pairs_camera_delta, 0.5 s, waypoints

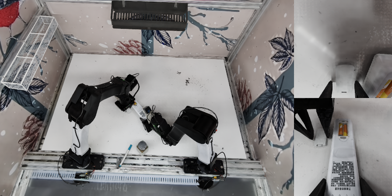R -10 111 1008, -54 -35 76, 79 -53 32, 49. L -120 63 1026, 3 53 85, 73 -59 35, 34. Camera 945, 2 -49 -87

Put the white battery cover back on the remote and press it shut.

R: position x=+13 y=+22 z=+16 rotation rx=-3.9 ry=+4.3 rz=-3.1 grip=-23 | L: position x=+0 y=+7 z=+5 rotation rx=-1.5 ry=-0.6 rz=+0.9 grip=-5
